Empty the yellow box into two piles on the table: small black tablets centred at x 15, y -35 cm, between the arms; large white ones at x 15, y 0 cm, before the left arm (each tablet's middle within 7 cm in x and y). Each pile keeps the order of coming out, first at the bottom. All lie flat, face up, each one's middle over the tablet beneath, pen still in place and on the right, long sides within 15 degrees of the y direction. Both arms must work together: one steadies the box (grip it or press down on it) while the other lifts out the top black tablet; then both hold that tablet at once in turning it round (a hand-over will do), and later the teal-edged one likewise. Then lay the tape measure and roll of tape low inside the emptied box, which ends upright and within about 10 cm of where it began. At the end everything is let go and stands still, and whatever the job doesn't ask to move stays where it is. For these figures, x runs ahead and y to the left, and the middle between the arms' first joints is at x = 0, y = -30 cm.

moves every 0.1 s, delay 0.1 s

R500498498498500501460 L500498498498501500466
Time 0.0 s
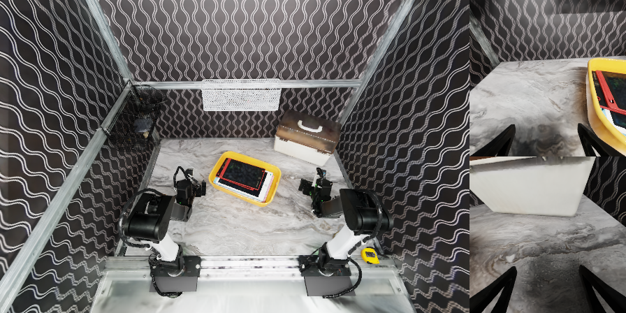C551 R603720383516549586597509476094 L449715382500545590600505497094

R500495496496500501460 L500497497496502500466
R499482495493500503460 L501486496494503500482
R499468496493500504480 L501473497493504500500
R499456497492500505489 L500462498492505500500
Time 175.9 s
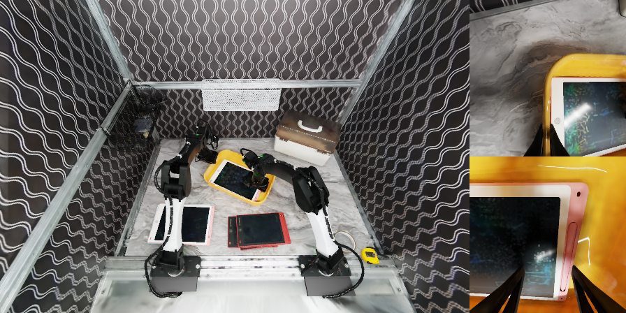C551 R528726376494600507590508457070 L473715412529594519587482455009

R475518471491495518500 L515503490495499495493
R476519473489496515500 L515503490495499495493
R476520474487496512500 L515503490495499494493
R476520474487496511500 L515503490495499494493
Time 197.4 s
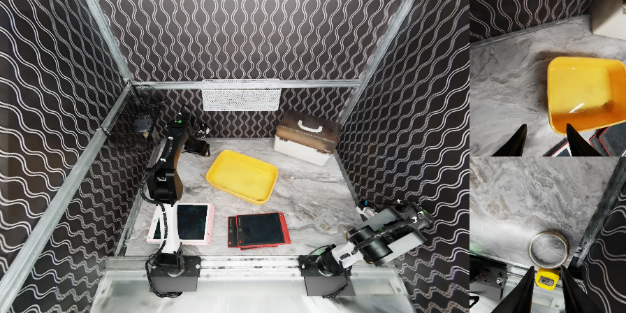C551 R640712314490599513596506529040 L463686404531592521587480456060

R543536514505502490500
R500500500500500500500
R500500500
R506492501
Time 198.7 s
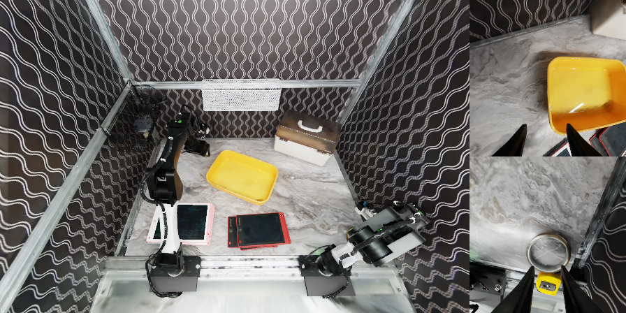C551 R639715314493599514598504522040 L463686404531592521587480456060

R483514502505514494500
R490517504504509496500
R495519504503505497500
R498515504502502498500
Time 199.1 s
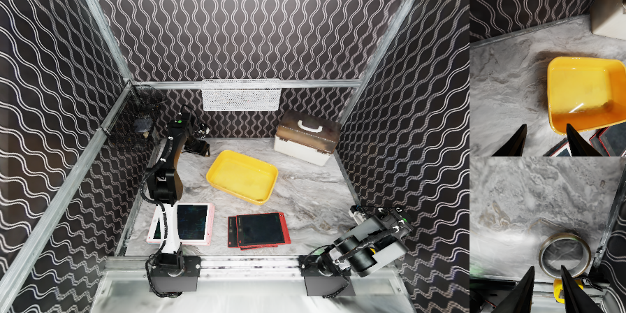C551 R632721312498599516599500510040 L463686404531592521587480456060

R497512503501501500500
R499507503
R499505503
R498503502
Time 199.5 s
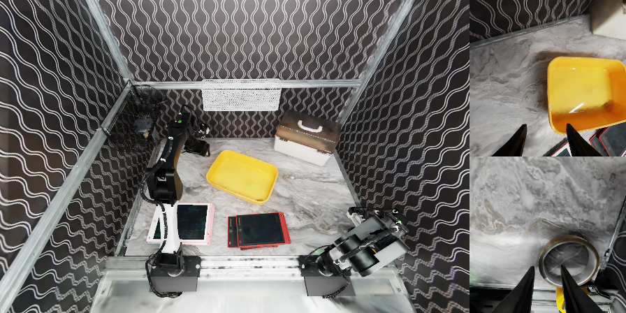C551 R632724312498599517600500509040 L463686404531592521588480456060

R497502502
R497502502
R497502502
R498501502
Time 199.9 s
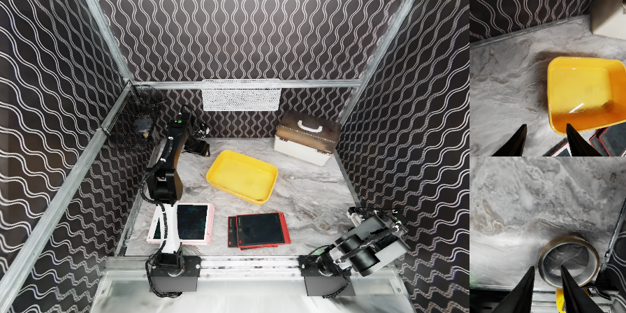C551 R632724312499599517600500509040 L463686404531592521588480456060

R498500501
hold
hold
hold
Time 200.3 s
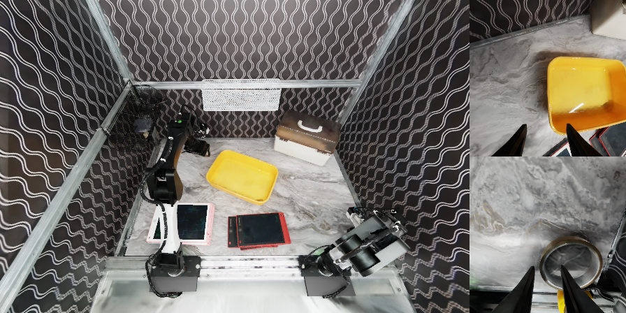C551 R631725312498599516600501508040 L463686404531592521588480456060

hold
R496503502501499499460
R491507503501499500460
R491506502501499500482
R494507499499500501495
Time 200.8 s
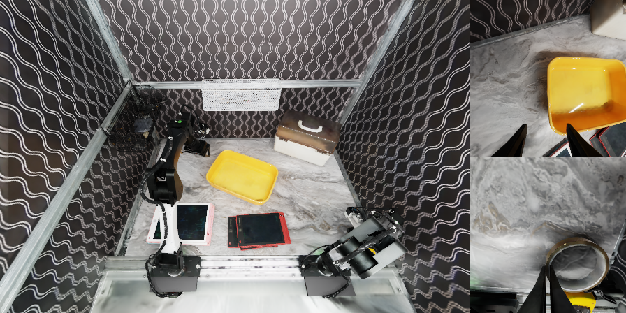C551 R630725313499598518600500509006 L463686404531592521588480456060

R492505497499500504495
R490504496498500505495
R489494496497502506495
R488485497497505506495
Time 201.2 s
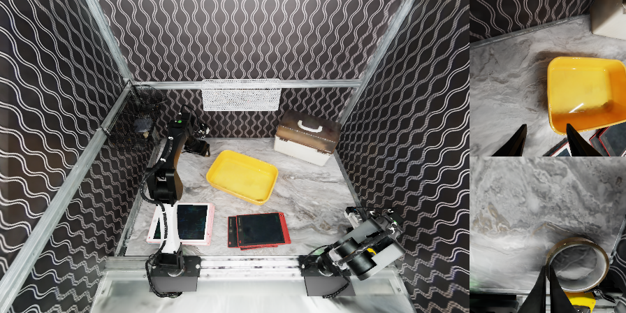C551 R630725313500598518600499509006 L463686404531592521588480456060

R488472512497508506495
R495460528498511502495
R496455553499512500495
R493457565498514499495
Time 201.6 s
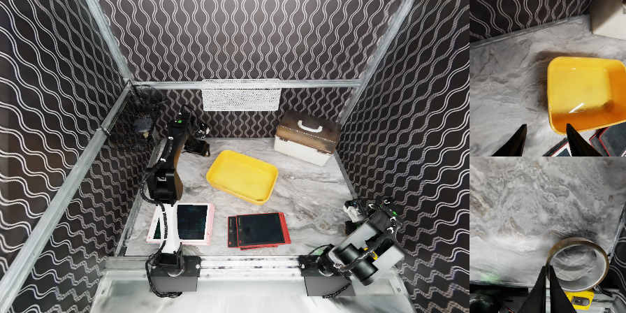C551 R626717320497598518600502507006 L463686404531592521588480456060

R479464565496515500495
R469469560496517500495
R451475548496518499495
R440478541496518498495
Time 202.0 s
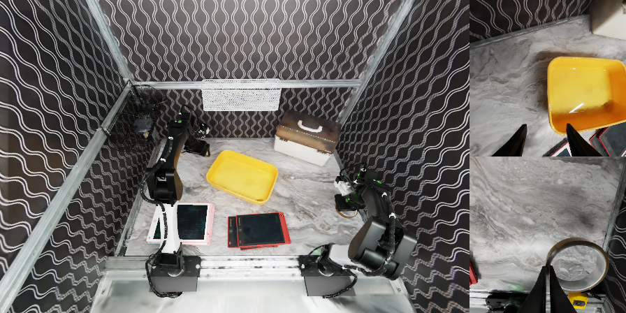C551 R616705343497598519600502504006 L463686404531592521588480456060

R432481537497516497495
R431481538498516496495
R431483540500516496495
R430483543503515495495
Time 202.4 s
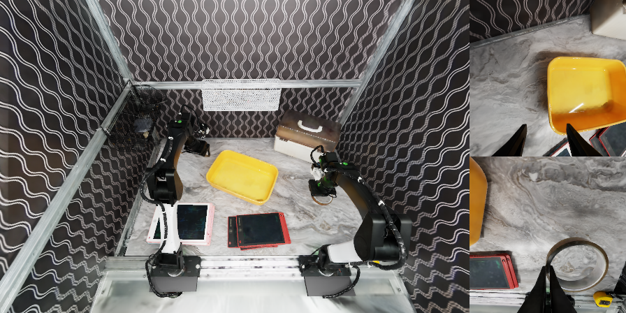C551 R589699356496599515600504501006 L463686404531592521588480456060

R428488540506514495495
R425491538509513495495
R424496533511513495500
R423498532513512495500
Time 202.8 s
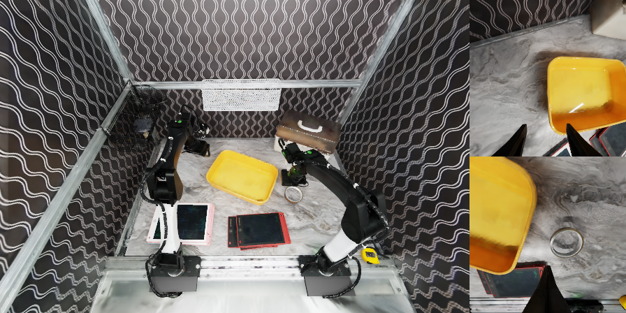C551 R560696366498598519600502497000 L463686404531592521588480456060

R422500531513510495500
R500500500500500500500
R500500500500500500500
R517498497
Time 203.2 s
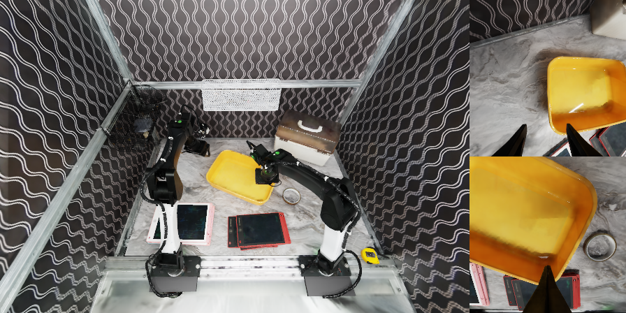C551 R539699368499598522600502497000 L463686404531592521588480456060

R496490509504500500500
R493493508504499500500
R498495509504500499500
R500495510504501499500
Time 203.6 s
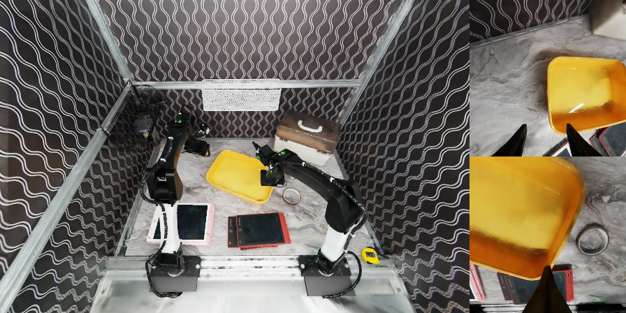C551 R542698367499598520600502496000 L463686404531592521588480456060

R500495510504501499500
R500496509504501499500
R501498508503501498500
R502500506
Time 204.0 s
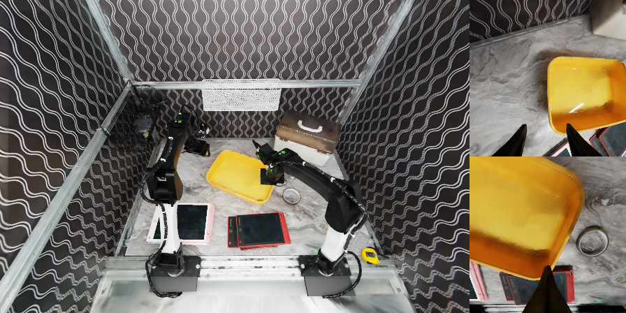C551 R541697368498598522600503496000 L463686404531592521588480456060

R501501504
R501502501
hold
hold
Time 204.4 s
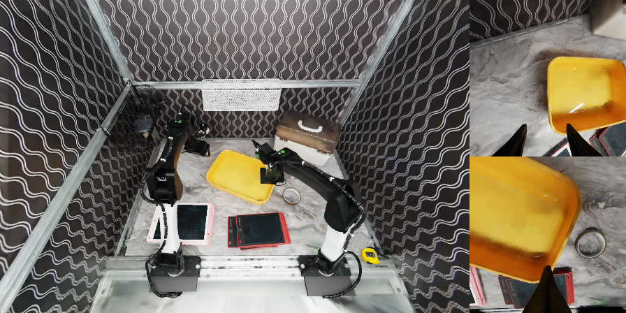C551 R542697369500597523600501495000 L463686404531592521588480456060

hold
hold
R506502500499494500540
R513502500499489500540
R532504500498483499526
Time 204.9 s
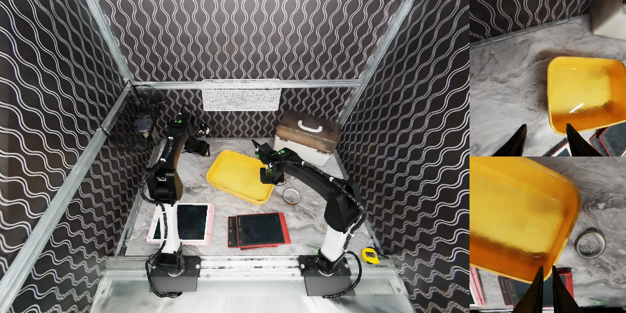C551 R542697369500597524600501497026 L463686404531592521588480456060

R549504498497479499500
R564500499498478500500
R568494500500477502500
R562499501502479502500
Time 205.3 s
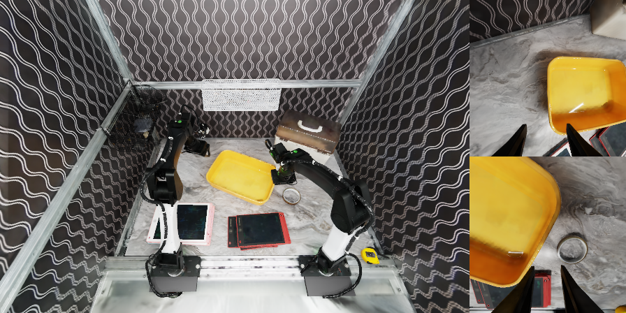C551 R558701370501598519599497511040 L463686404531592521588480456060

R556507501502482502500
R543517500502487503500
R534522500502491504500
R521519497501495504500
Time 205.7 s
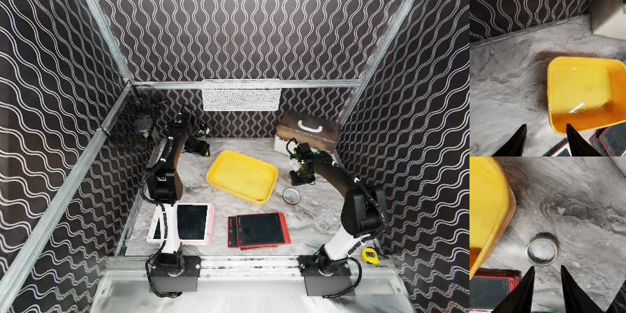C551 R579705371500598518598496520040 L463686404531592521588480456060

R512513495501497504500
R503505496501497504500
R500501496501498504500
R498498497501498504500
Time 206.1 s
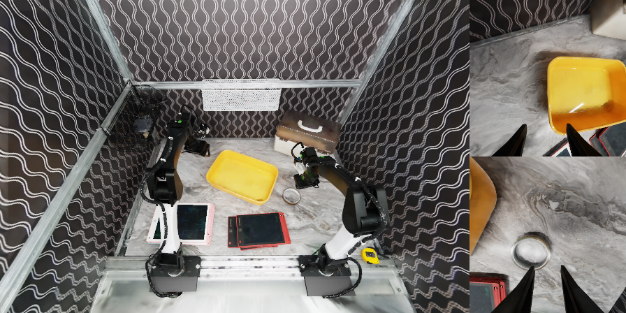C551 R584710371500598518598496521040 L463686404531592521588480456060

R498498496501498504500
R499498495500499504500
R499499495500499504500
R499498495500499503500
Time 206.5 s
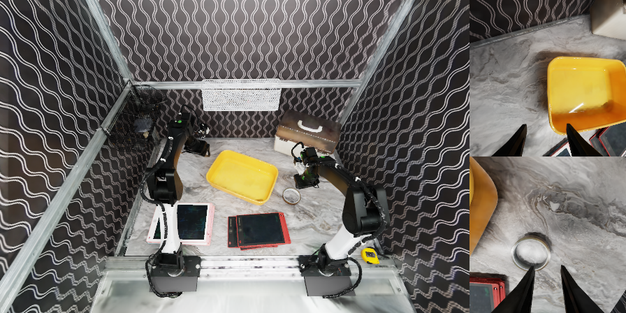C551 R584710371499598518598497522040 L463686404531592521588480456060

R498497497
R498497499
R499498499
hold
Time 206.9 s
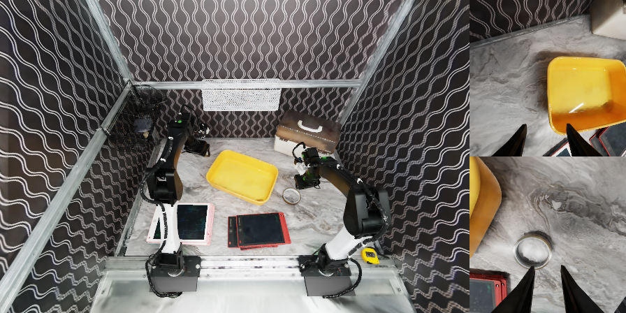C551 R583710370496598519597499523040 L463686404531592521588480456060

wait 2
R501504501500500500500
R501508502501500500500
R503518503
R504525503501501501500
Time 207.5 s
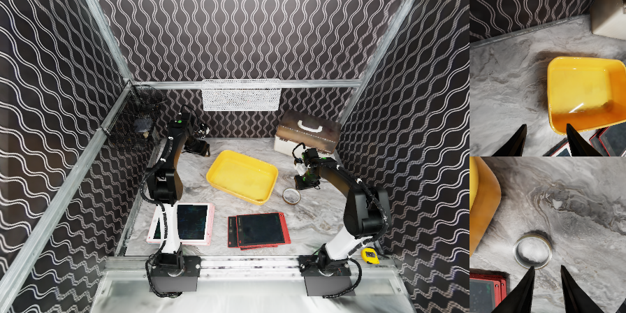C551 R583711369496598518597499523040 L463686404531593521588480456060

R504531503500501501500
R504535504
R502535503498501500500
R501534502
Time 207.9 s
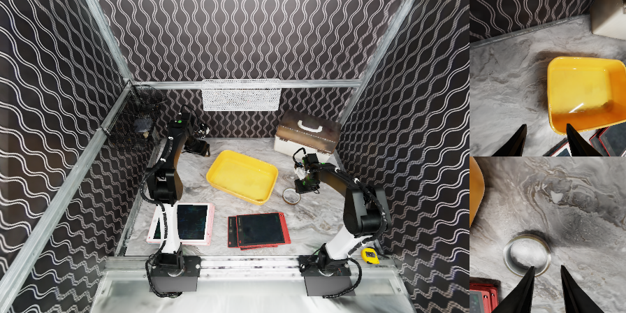C551 R585719368496598518598500522040 L463686404531593521588480456060

R500527501498500500500
R501522500498500500500
R501515501
R500512501
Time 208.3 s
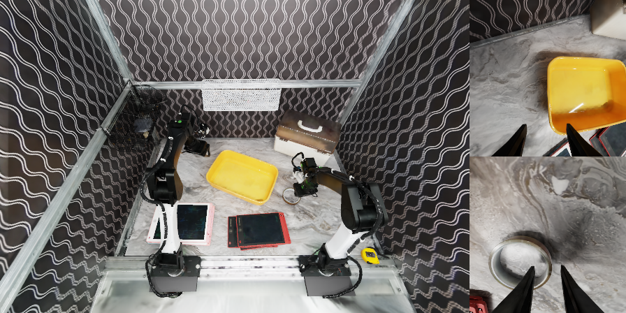C551 R585725367496599517598500522040 L463686404531593521588480456060

R500510500
R500510499
R500510499497501500500
R500509499497501500500
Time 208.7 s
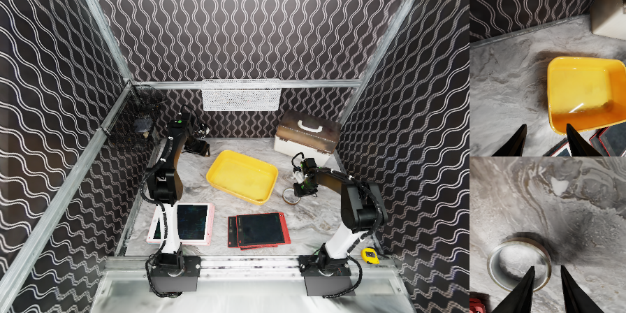C551 R585725368496598517598500522040 L463686404531593521588480456060

R500508499
R500504501
hold
hold
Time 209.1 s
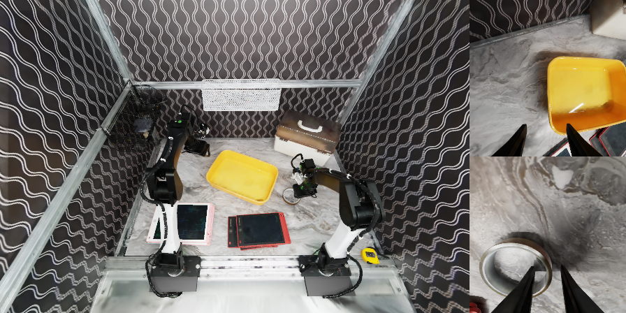C551 R585728367496599515598501522040 L463686404531593521588480456060

hold
R500499502
R500498502
R500498502
R500498502
R500498502
R500498501
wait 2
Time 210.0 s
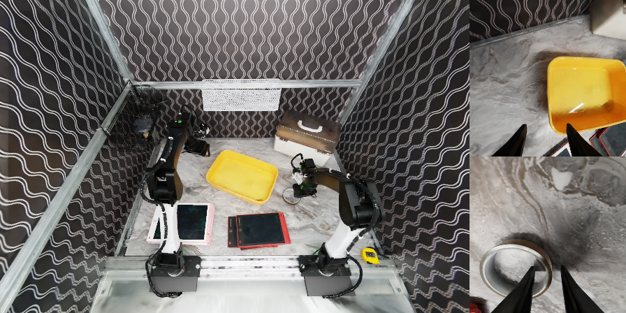C551 R585728367496599515598501521040 L463686404531593521588480456060

hold
R500499500500499500460
R500499500500499500460
R500499498499500500482
R500500496498500500493
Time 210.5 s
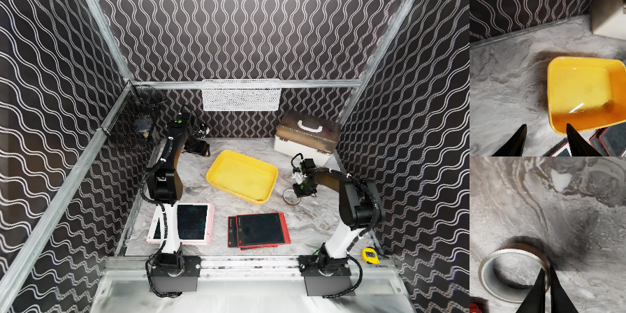C551 R585728368496599515598501521008 L463686404531593521588480456060

R501493491496500499493
R501486488495500499493
R500469487494501499493
R498453487495502499493
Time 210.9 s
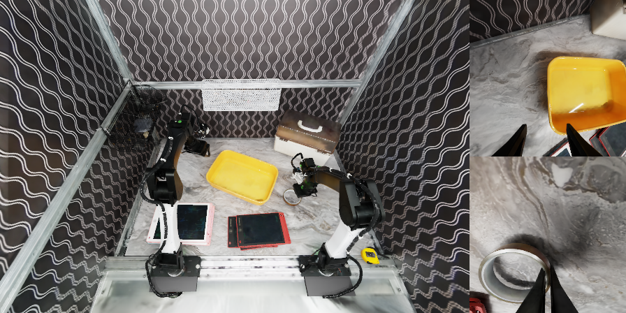C551 R585726366496599512598501521008 L463686404531593521588480456060

R487437495499506499493
R477431498502510498493
R456442505504515498493
R441455508505518498493
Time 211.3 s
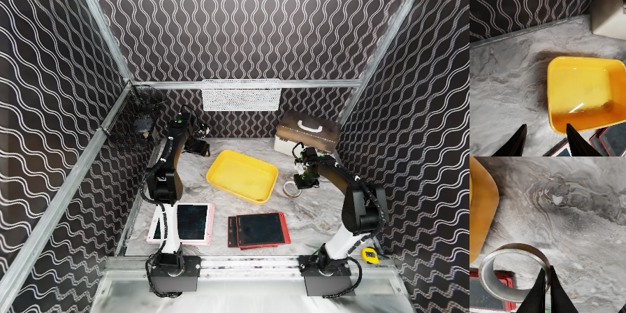C551 R580708370496599514599502515008 L463687404531593521588480456060

R429474510506521498493
R425489513505523498493
R425509512503521497493
R426518511502519497493
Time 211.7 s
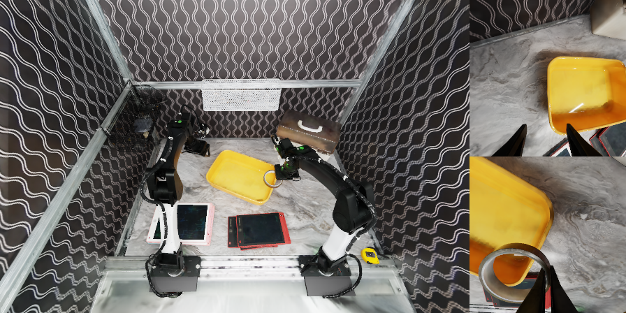C551 R554698375496597522600503503008 L463687404531593521588480456060

R440529510500514498493
R452536510498509498493
R473542509496505498493
R484544511496503499493
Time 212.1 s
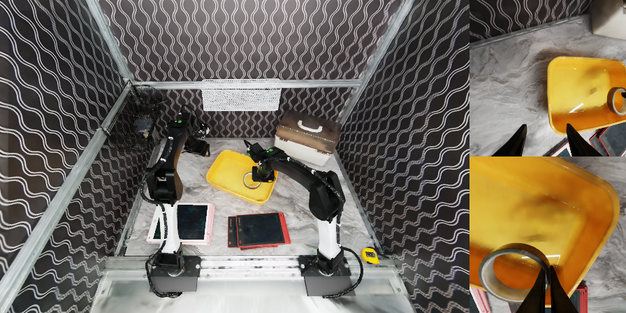C551 R532707377499598519600502494008 L463687404531593521588480456060

R492539509
R494532508
R497527506502500500493
R501527501
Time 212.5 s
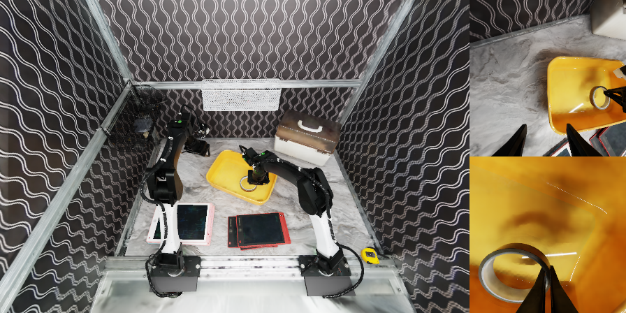C551 R529718379499599516600502493008 L463687404531593521588480456060

R504527497499500497493
R506525495498500496493
R505518497499500497493
R505514497499500497493
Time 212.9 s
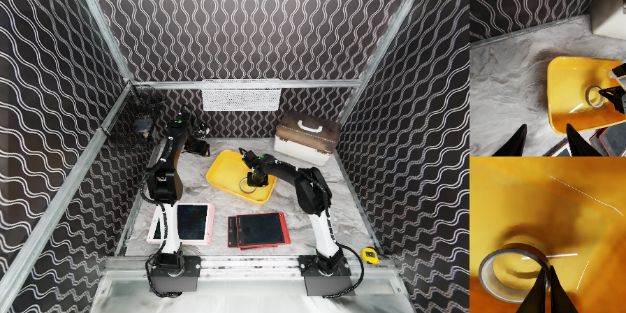C551 R529723379499599516600502493008 L463687404531593521588480456060

R504511497
R504510497499500497493
R504510497499500497493
R504510497499500497493
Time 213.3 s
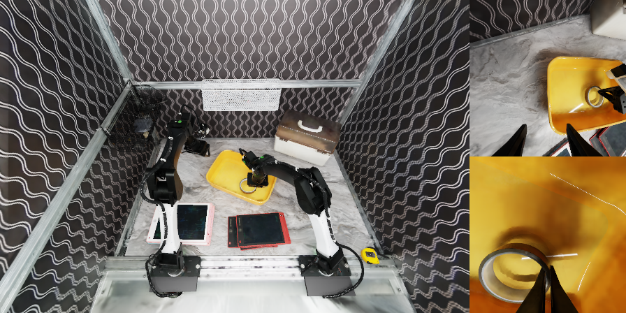C551 R529724379499599516600502493008 L463687404531593521588480456060

R504509497
R504506498
R503503499
hold
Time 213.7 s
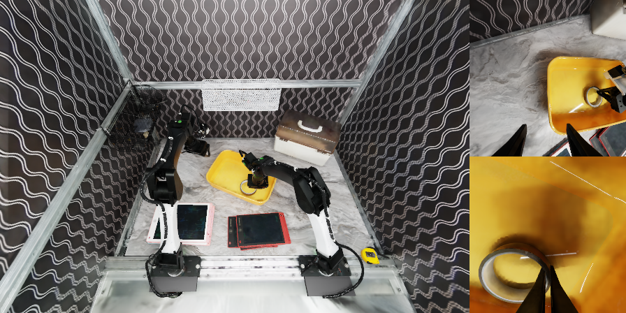C551 R530726378501599514600500493008 L463687404531593521588480456060

hold
hold
hold
hold
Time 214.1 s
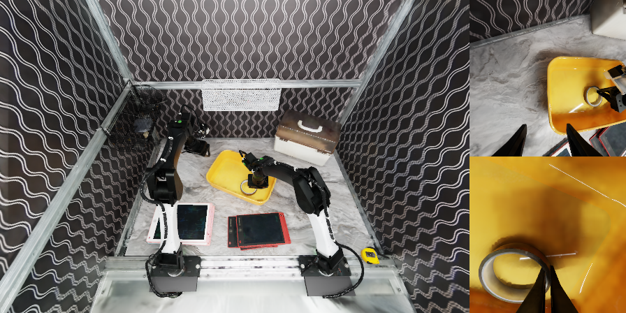C551 R530727379502599515600500492008 L463687404531593521588480456060

hold
R501499499500500500528
R501500498499500500528
R502496496498500499521
R502491495498500499500
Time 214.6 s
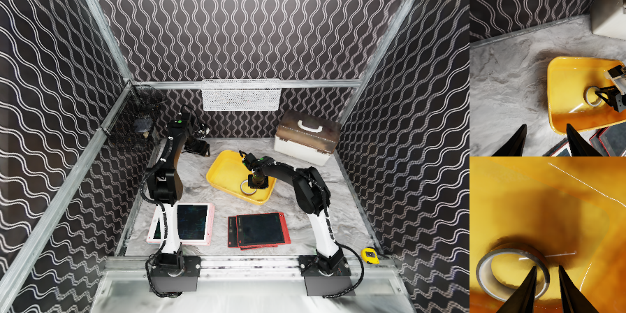C551 R531727378502599515600499492034 L463687404531593521588480456060

R502477496
R503462497500501499500
R506441501509501499500
R509424505518500500500
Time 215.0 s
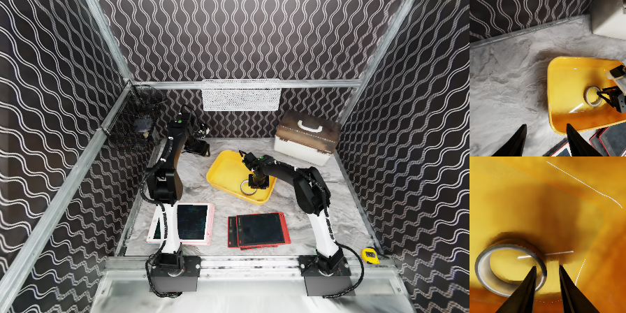C551 R532724377505599513600496492034 L463687404531593521588480456060

R523411497527499501500
R534409486532498501500
R551431472525495501500
R560451470519494501500
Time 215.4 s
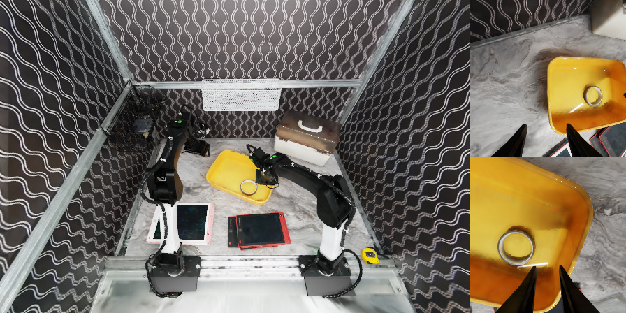C551 R541703373505594533600497492034 L463687404531593521588480456060

R571473469510493501500
R581485469505494500500
R583490469504499501500
R579491468504502502500
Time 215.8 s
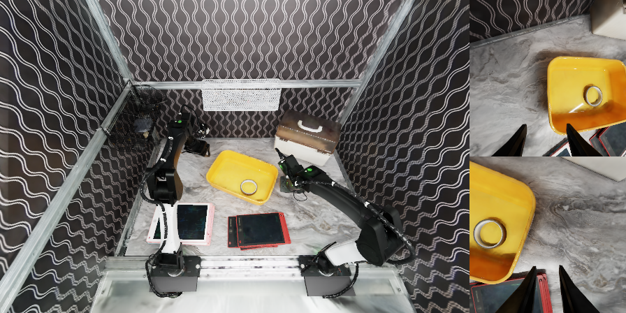C551 R567696360506591541600497492034 L463687404531593521588480456060

R572494467506513501500
R567497466507523500500
R559502464507532498500
R558504464508539497500
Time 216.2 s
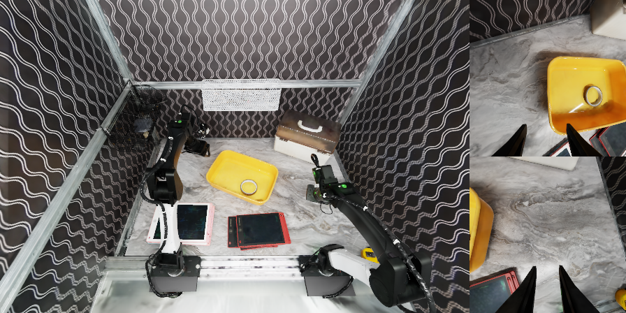C551 R593696349515589544596498472034 L463687404531593521588480456060

R558504464509542496500
R559504464510543495500
R559504463511543494500
R557505462511542494500
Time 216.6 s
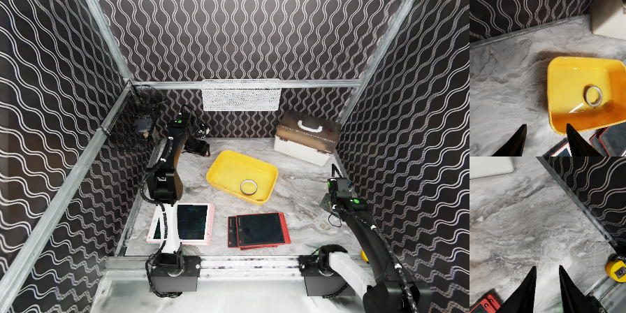C551 R611699337536585538576496435034 L463687404531593521588480456060

R550506460509540494500
R544505460508537495500
R535506461507534495500
R531507460506532496500
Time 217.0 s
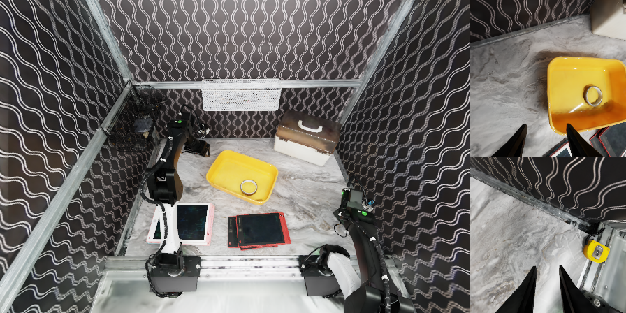C551 R626704323553582521542496409034 L463687404531593521588480456060

R528507460506531496500
R529506460505530496500
R528505461505529495500
R527505463504527495500
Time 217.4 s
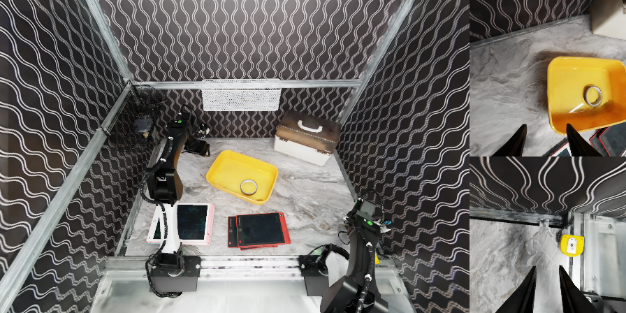C551 R635709308558581502507497400034 L463687404531593521588480456060

R521503471503521496500
R516502479502516497500
R510499491502507497500
R507497499502502497500
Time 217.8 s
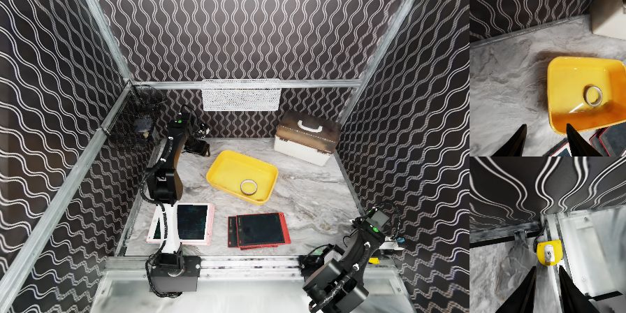C551 R640712297557581487481498402034 L463687404531593521588480456060

R506495502502500496500
R505495503502499496500
R505495503502499496500
R505495503502499497500
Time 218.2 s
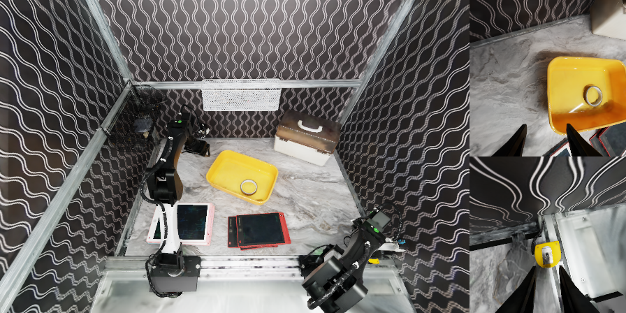C551 R640712296557581487480498402034 L463687404531593521588480456060

R504495502
R503496502
R502497502
R501497502
